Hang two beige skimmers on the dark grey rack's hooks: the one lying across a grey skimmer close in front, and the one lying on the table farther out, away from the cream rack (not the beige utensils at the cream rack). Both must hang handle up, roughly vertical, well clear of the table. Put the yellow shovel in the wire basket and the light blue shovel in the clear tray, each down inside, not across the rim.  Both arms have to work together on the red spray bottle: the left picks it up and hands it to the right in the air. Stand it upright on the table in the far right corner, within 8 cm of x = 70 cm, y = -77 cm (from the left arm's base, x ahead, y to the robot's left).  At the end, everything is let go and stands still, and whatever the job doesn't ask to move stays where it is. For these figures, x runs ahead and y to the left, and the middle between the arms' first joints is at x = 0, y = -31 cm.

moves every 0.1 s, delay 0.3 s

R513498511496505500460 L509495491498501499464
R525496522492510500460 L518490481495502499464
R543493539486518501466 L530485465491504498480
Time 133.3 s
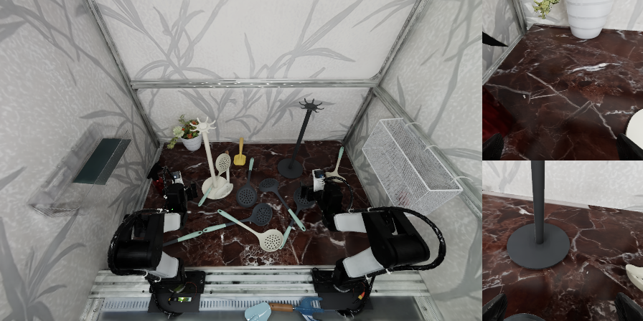C550 R583695382493534594599488511095 L429698379477543587597505523095

R556494549481523501488 L535486452487504498500
R565507550474527503493 L537498438480505498500
R569520546469529504500 L537511429475505499500
R570530540467530506500 L536519423471507501500
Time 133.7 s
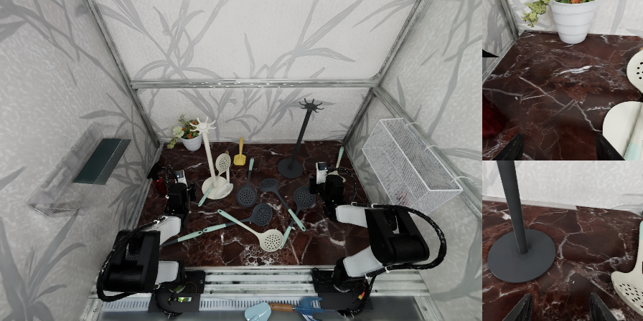C550 R593690394505539592599489499044 L439688373484542589599503516060

R570534535467530507500 L535519421470508503500
R563534526470527507500 L531518419471510506500
R556532518473525506500 L527517417471511507500
R539528504478519505500 L521516416473513509500
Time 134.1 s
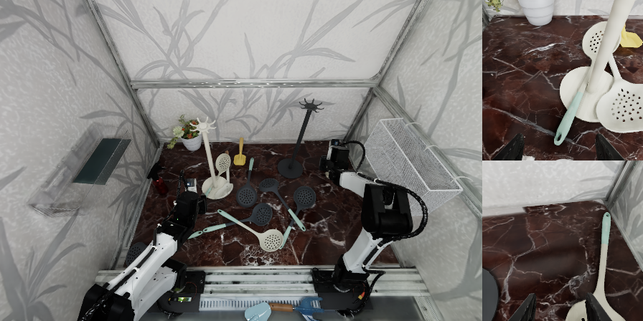C550 R615691415527560575596490474043 L457686353500557582600502498060

R526523497482514504500 L517514417475514511500
R513516489487509503500 L513510418478515512500
R507510490491506501500 L511508421481515512500
R504506491494504501500 L508506424484515512500
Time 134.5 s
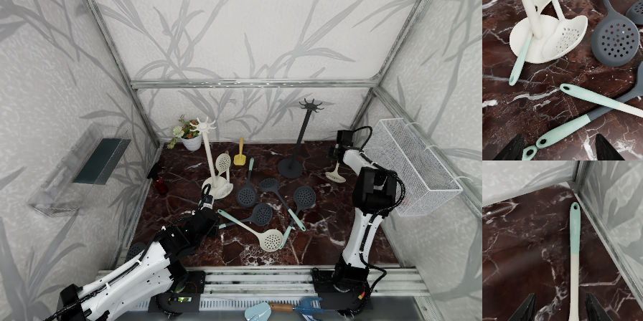C550 R630697423537574556589488457043 L474689328518575563596502471060

R504504495496503500500 L507504426487514512500
R504502498498503500500 L507501428489513511500
R504501499 L509500428490512509500
R504501499 L509500428492511508500
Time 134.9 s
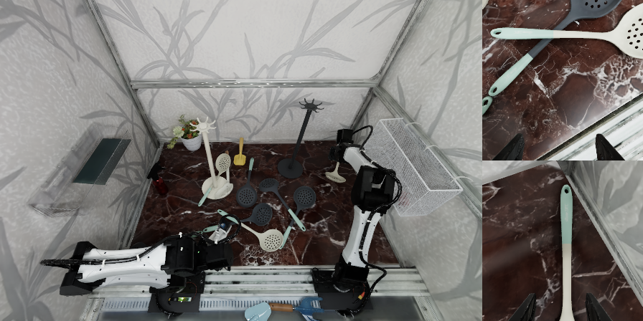C550 R630700421537578550589487455043 L483690300526587541582503442060

R503501499 L510499427493510507500
R502501500 L510498427494509506500
L511498427495509504500
L509498435496508503500
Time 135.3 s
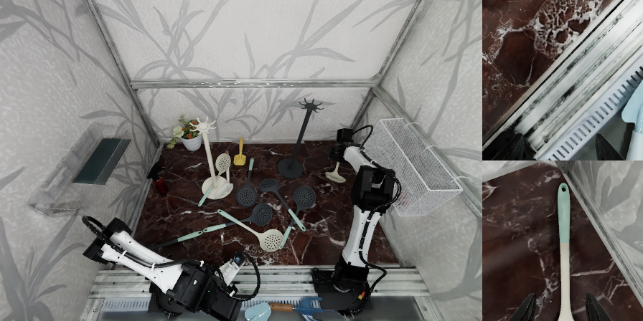C550 R631700421538578549588486454043 L490691273527593526566502425060

L509498442497507502500
L506499460499503502500
L503499474500502502500
L499498490
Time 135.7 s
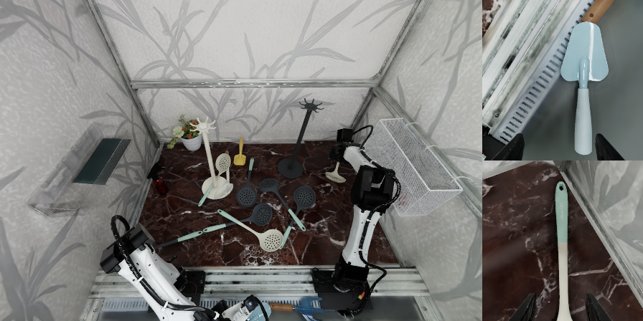C550 R631700421539579548587486453043 L495691249527595517554500416060

L497498499
L495498504502498502500
L495499505503498502500
L495499505503498502500
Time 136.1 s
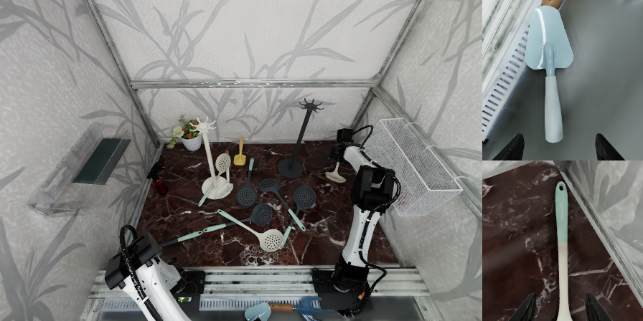C550 R631700421539579548587486453043 L497691241528595514552497414060

L495499505503499502500
L495499505503499502500
L496499505503499502500
L497500504503500501500
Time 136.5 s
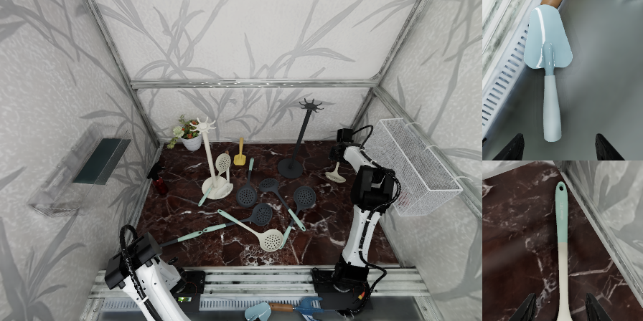C550 R631700421539579548587486453043 L497691241528595514552497415060

L499500503
L500500502
L501500502
L502500501
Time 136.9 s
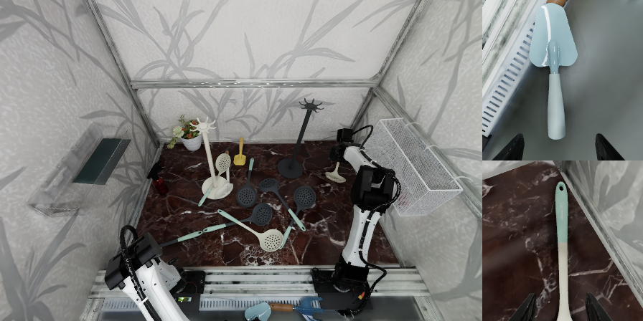C550 R631700421539579548587486453043 L496691242526595516553500415060

L502500501
hold
hold
hold
hold
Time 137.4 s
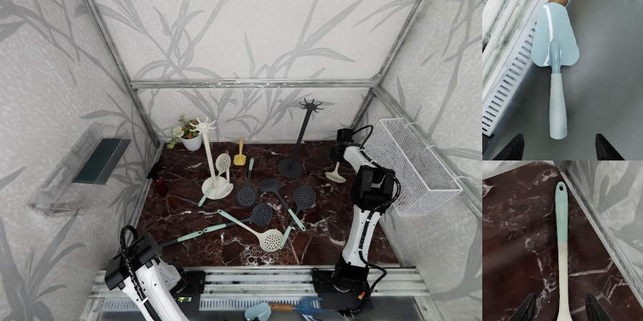C550 R631700421539579548587486453043 L496691242526595517553501415060

hold
R505507506498500501500 L503509503499499500483
R509514512496500502500 L505517505499499500483
R515524519492500504500 L507531508500498501491
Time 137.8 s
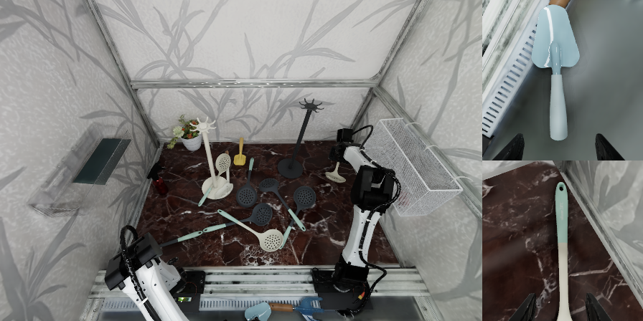C550 R631700421539579548587486453043 L496691242526595517553501415060

R517535518488499506500 L509539511
R514538513487498506500 L511542509499499500500
R509538505487498506500 L512541507
R502533498488497505500 L512535503497500498500
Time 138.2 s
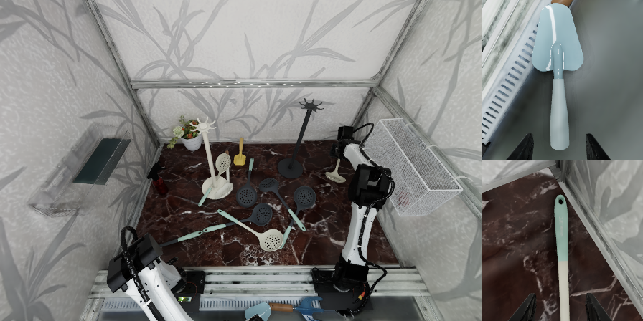C550 R637703430539579548586487452043 L497698245525595519555502416044

R499527497491497504500 L512530501497501498500
R497521495493497503500 L511524500497501498500
R497516495494498502500 L510520500497501498500
R498510495496498502500 L507516500
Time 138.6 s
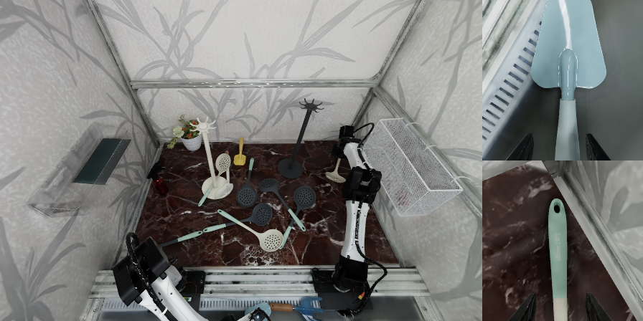C550 R641713435536583542587486453043 L499710248524595520556503417044

R497506496496498502500 L505512500
R497505495496498502500 L502508500
R497505495497499502500 L500506501
R496508493496499502500 L499505501
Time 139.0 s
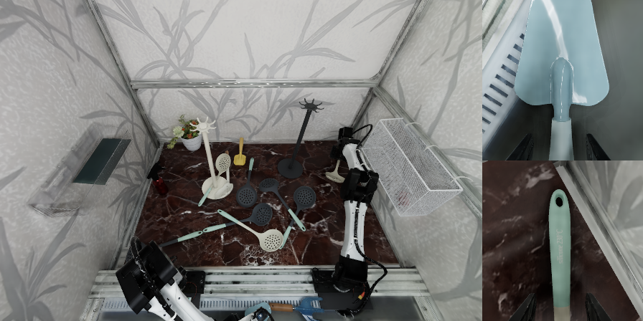C550 R641715435535584541587486453043 L502714248526595518556501417044

R496508493496499502500 L498505502
R497507493496499501500 L498505502
R497507494497499501500 L497505503
R498505496 L497504502
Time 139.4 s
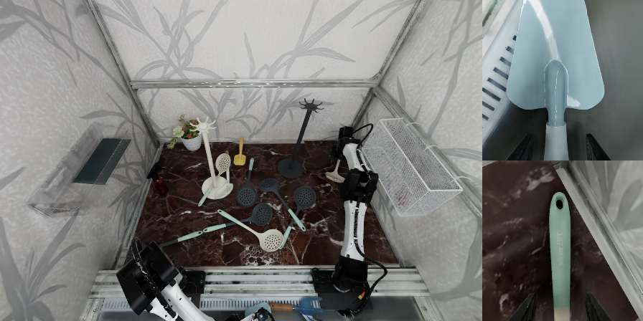C550 R641715435535585541588487454043 L502715248527595518556499417044

L498503501
hold
hold
hold
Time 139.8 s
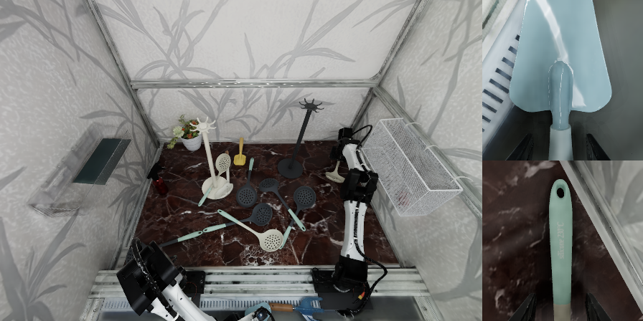C550 R641717434534586539588486454043 L502716249526595518556500417044

hold
hold
hold
hold
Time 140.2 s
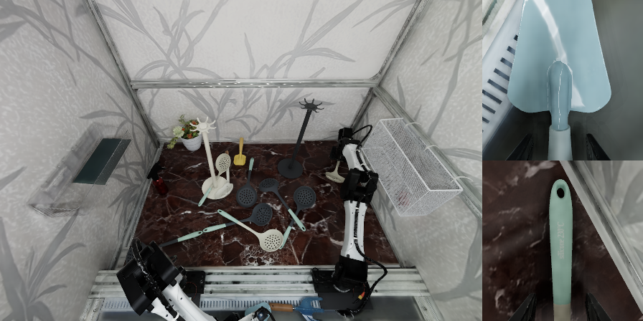C550 R641717434534586539588486454043 L502716249526595517555500417044

R500499499499500500460 L500500500500500500460
R500499499499500500460 L500500500500500500460
R500498501500500500477 L500500500500500500476
R501497502501500499485 L500499500500500500481
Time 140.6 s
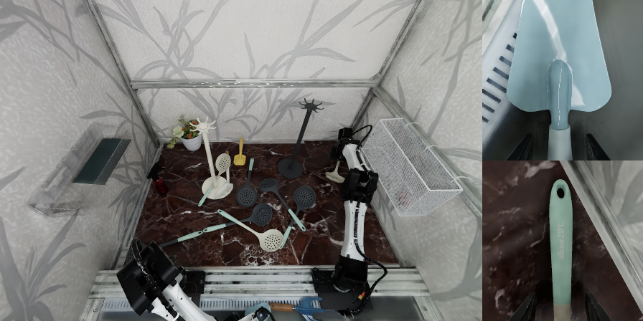C550 R640717433533586538588486455023 L502716248526595517555500417024

R501497502501500499485 L500500500500500500481
R501497503502500499485 L500500500500500500480
R501497503
R501498503
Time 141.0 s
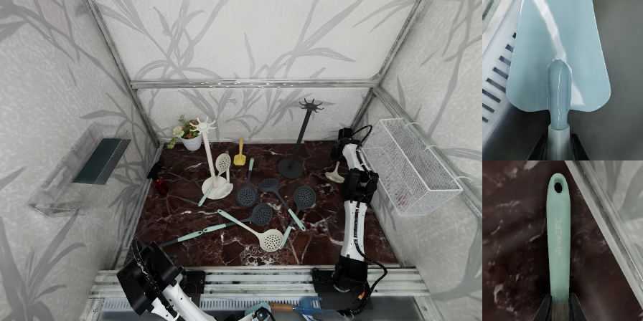C550 R640717433533587537588486455015 L502716248526595517555500417020

R501498503
R501498503
R501498502
R501498501
R501498501
R501498501
